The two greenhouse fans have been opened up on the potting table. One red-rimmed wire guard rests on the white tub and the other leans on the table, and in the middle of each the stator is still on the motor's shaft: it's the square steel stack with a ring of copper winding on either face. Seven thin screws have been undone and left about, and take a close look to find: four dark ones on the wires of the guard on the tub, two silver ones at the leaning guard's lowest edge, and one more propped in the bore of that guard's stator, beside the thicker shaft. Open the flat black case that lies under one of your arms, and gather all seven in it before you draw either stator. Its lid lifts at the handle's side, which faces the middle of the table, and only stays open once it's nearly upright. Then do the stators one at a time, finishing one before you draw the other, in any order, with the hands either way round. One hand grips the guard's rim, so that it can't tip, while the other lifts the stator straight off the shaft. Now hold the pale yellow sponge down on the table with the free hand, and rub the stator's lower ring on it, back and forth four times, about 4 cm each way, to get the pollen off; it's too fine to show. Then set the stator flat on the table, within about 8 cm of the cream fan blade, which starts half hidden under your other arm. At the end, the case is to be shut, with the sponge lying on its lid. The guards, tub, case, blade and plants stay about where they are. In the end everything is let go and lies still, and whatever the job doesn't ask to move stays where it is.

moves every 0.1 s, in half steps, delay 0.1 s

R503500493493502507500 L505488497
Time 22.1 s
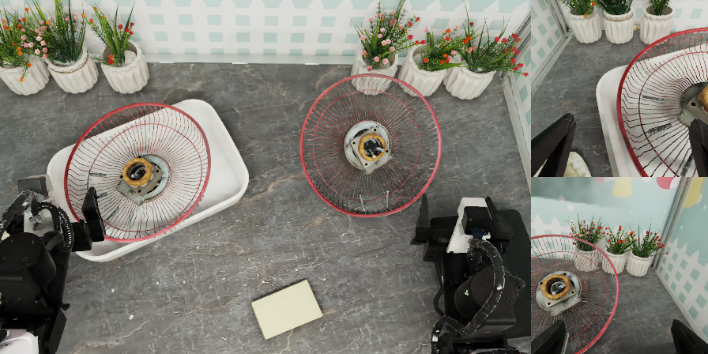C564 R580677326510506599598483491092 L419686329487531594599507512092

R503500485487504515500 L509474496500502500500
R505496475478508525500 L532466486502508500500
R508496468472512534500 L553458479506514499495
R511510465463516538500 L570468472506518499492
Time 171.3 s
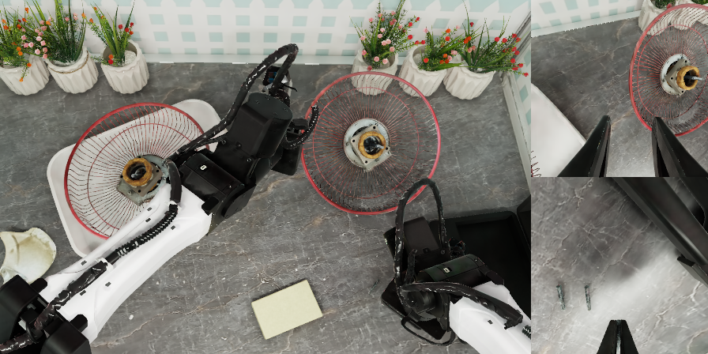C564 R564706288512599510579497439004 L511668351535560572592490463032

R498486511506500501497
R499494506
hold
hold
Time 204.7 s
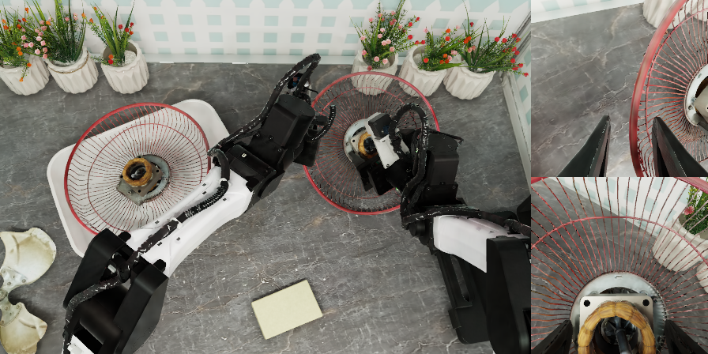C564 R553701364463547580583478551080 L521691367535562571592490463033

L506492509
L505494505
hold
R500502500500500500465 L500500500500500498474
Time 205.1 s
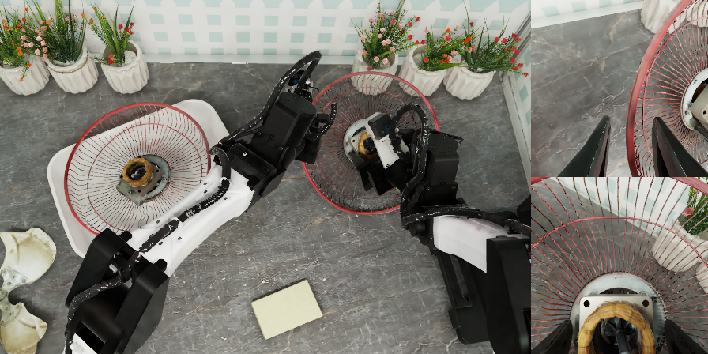C564 R553701364463547580583477552080 L522690368536560571592489463033

R500502500500500500465 L500500500500500498474
R500502500500500500481 L500500500500500498488
R502500500500500500489
R502500500500500500489
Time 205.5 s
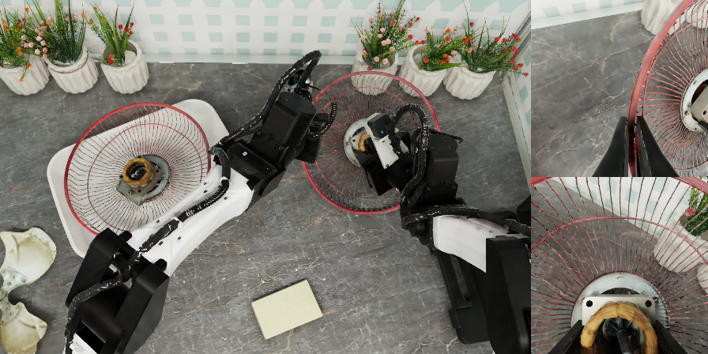C564 R552701364463547580582477552058 L522690368536560572592489463006

R502500500500500500489
R502492502
R502486502504500499490
R501480504
R501478504
R501472504506500501490
R501466504508500500490
R501462504508500500490
R501462504508500500490
R501462504508500500490
R501462504508500500490
R501462504508500500490
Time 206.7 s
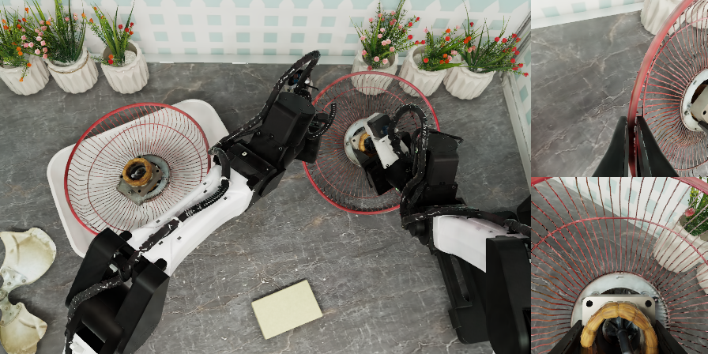C564 R552701364463547580582477552058 L522690368536560572592489463006

R500464502509500502490
R499464504509500502490
R499464504511500502490
R497466505511498502490
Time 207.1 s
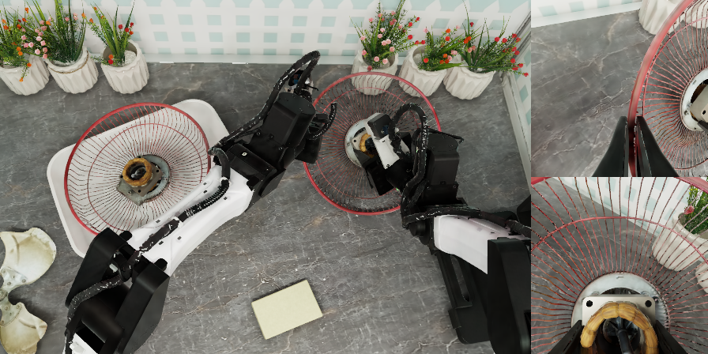C564 R553701364464548580583477552058 L522691368537560571592488462006

R497468507511498502490
R498470509511498502490
R498474509511498502490
R498476509511498502490
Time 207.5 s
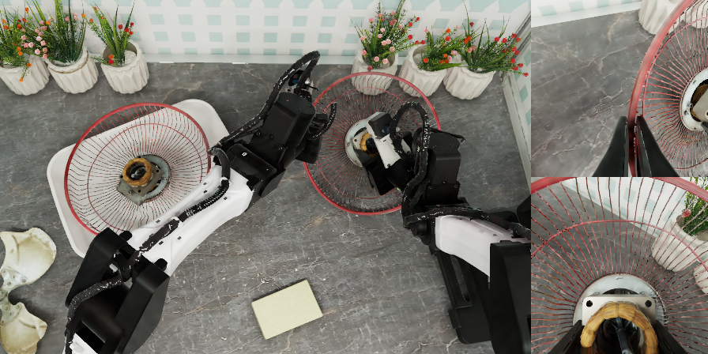C564 R553699364464548580583477551058 L522691368537560571592488463006

R498480509509498502490
R497482507509498502490
R497486507506500501490
R499490504
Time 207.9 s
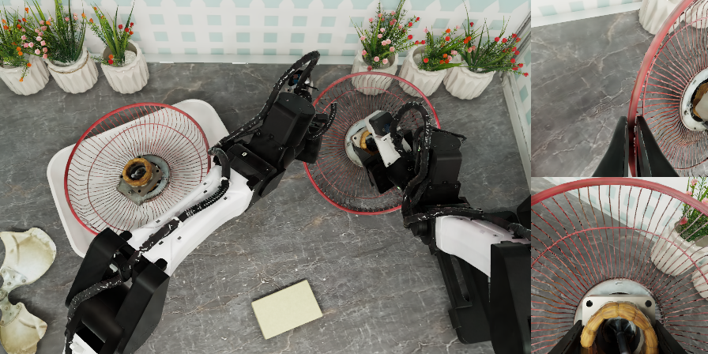C564 R552698364463546581582476552058 L522691368537560571592488463006

R500494502
hold
hold
hold
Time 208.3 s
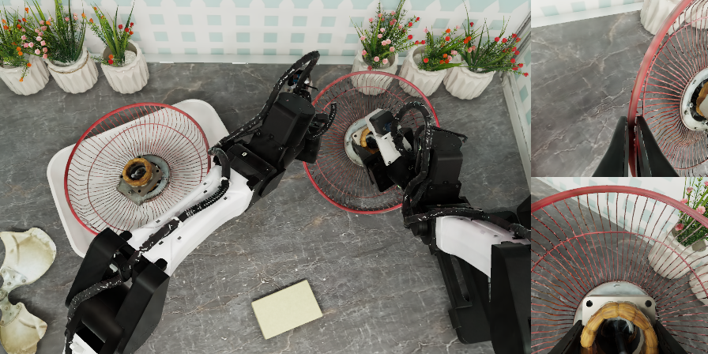C564 R552697365463545581582475551058 L522691368536560571592488463006

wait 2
R506506489496502501490
R511508475492502500490
R517498470490502500490
R519486472490500500490
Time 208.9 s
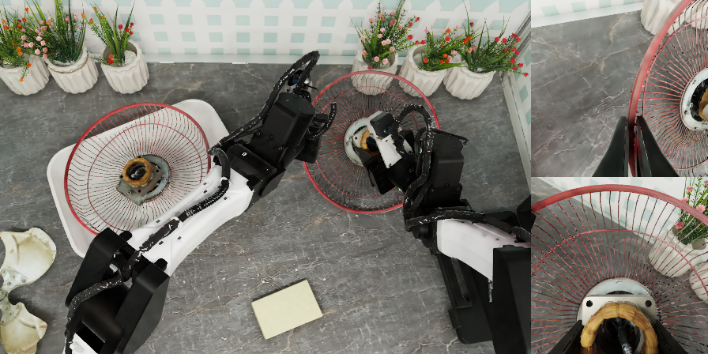C564 R552696363463545581582476551058 L522691368536560572592488463006

R520474469492500500490
R520470466490500500490
R514472456488498500490
R506476456486498501490
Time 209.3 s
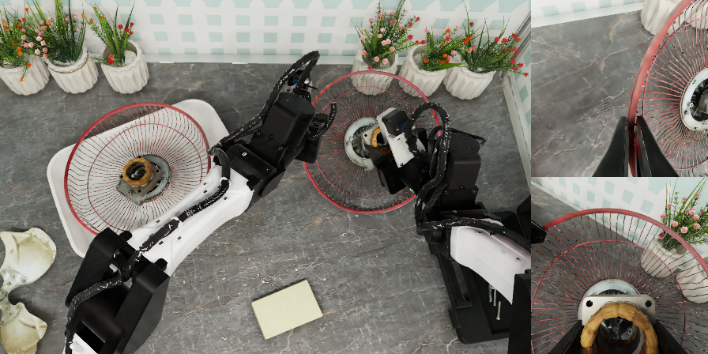C564 R555687360464543583583475549058 L522691368536560572592488463006

R503496463485496499490
R503502473485498499490
R503508483485498499490
R503508485485498499490
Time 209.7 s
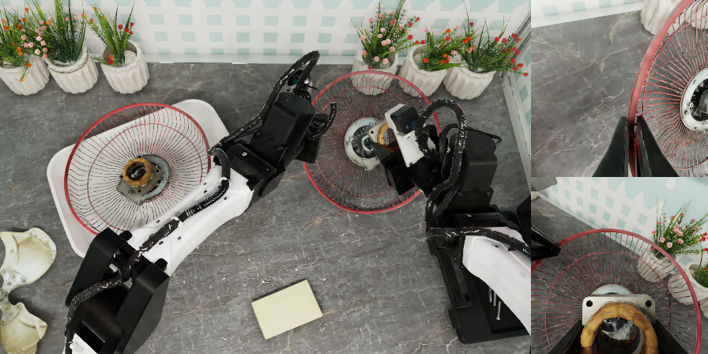C564 R556679356463542583583475550058 L522691368536560572592488463006

R502500491487498498490
R503494495492498500490
R502488500494498499490
R503484504
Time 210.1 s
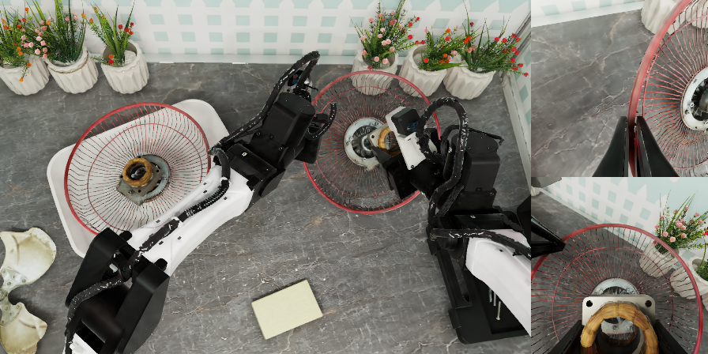C564 R556679354463545581583476551058 L522691368536560571592488463006

R503480505
R503476505
R501478506
R501486506 L502498500500502500506
